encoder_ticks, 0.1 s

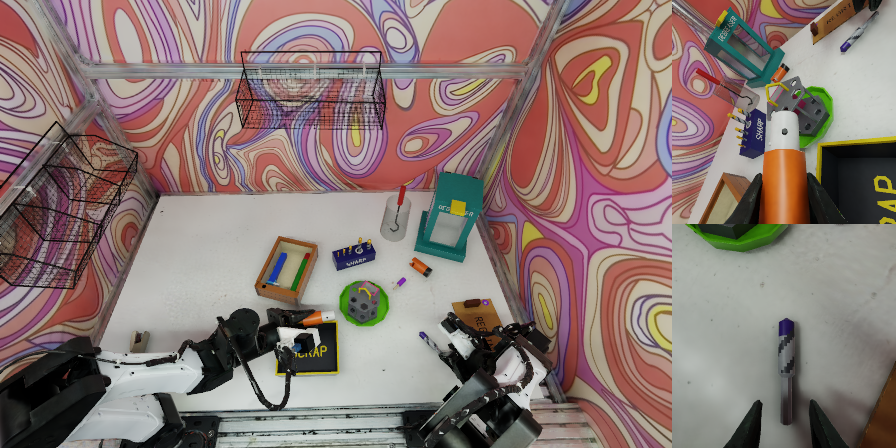R joints -53 59 22 -54 -39 -91, 152 -331 44, 49 39 -78, 61 -79 -1, 35. L joints -55 75 18 40 4 49, 207 0 130, 50 -81 -31, -70 -17 -70, 28. Camera -124 -49 874, 64 -2 -77, -3 -100 0
1447,2717,2298,1435,1609,1014,35,1424,2902,2255,2499,2097,2611,28

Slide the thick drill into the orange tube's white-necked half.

1448,2717,2299,1437,1606,1012,34,1424,2902,2255,2499,2097,2611,0
